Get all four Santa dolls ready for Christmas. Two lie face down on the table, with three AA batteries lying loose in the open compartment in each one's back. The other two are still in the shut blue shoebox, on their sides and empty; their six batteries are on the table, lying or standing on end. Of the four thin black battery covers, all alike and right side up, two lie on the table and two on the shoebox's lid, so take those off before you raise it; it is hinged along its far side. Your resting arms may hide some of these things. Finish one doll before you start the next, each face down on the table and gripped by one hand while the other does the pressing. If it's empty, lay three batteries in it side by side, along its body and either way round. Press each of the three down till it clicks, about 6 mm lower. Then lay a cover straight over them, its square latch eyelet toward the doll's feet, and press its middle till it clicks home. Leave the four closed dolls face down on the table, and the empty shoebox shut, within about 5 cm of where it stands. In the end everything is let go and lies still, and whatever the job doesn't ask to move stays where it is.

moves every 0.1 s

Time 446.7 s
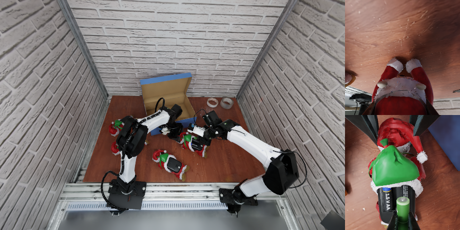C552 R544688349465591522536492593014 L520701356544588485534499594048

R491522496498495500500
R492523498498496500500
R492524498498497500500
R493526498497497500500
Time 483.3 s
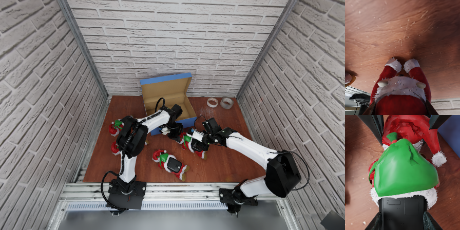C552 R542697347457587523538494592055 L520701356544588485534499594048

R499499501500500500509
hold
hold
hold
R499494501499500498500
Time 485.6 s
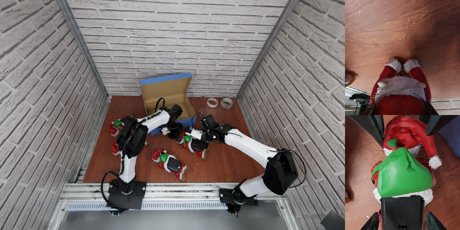C552 R542693347463591521539494592056 L520701356544588485534499594048

R499503500499501497492
R499506499499500498492
R499508498499500498492
R499508499499500499492
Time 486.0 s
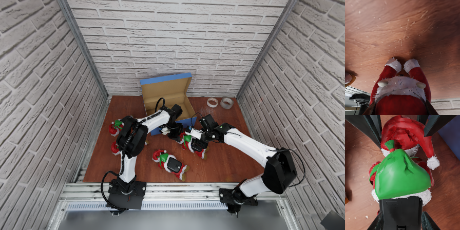C552 R541693348465591522539493592045 L520701356544588485534499594048

R499510499499500499492
R499512499499499499492
R498514500500499500492
R498517500500499500492
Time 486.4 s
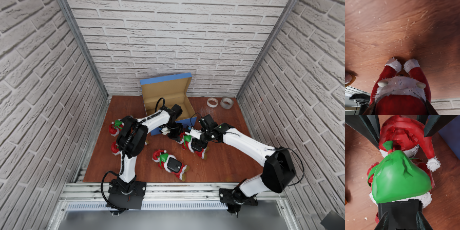C552 R541695348465591522539493592033 L520701356544588485534499594048

R502519497498500498492
R506520495497500497492
R511530492494501494492
R516541489492501491492
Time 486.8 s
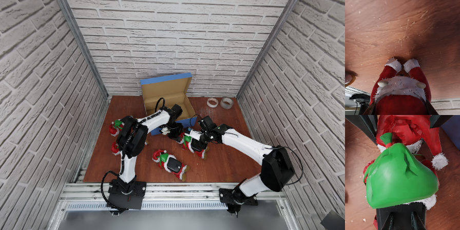C552 R541697348466592521539494592021 L520701357544588485534499594048

R514538489493501492492
R518550484490501489494
R524563480487501486500
R525564479487501485500 L501499498
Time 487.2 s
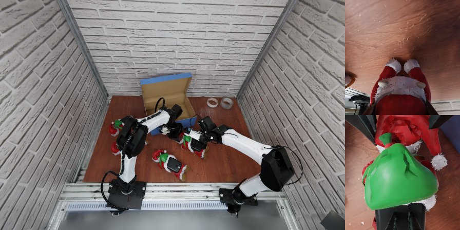C552 R541698349465591522539493592015 L519702357543589486534499594048

R525561478487501486500 L502499498
R525558478487501486500 L502499498
R524557479487501486500 L501499498
R525555478487501485500 L501499498
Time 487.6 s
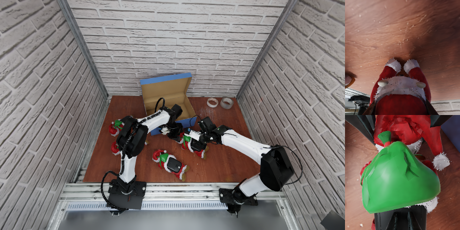C552 R541699349465591522540493592015 L519702357543589486533499594048

R516534483491500490500 L501499498
R507513487495499495500 L501499498
R503494489497499498500 L501499498
R501477493499499500500 L501499498
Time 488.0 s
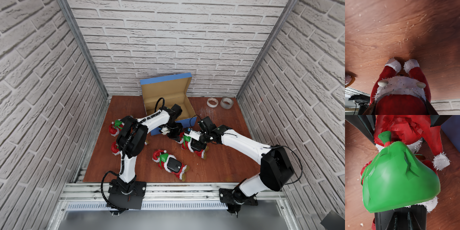C552 R541699348466592521540494592015 L519702357544589485533499594048

R502474494 L501500498
R502472496
R507481493499500497500
R510491489496500493500
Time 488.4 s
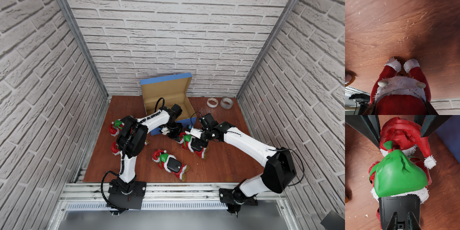C552 R542692348467592521540493591014 L520701357544588485534499594048

R511496489495500491500
R512499489495499491500
R512502490495499490500
R512504490494499490500
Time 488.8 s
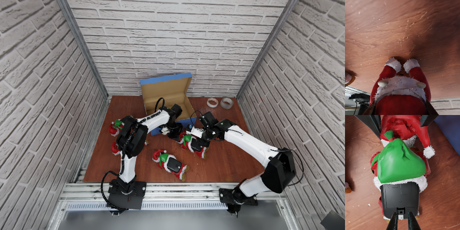C552 R545689347474595519540493591014 L520701357545588485534499594048

R511505491494499490500
R508504492496499493500
R506504494497499495500
R503504495498499497500
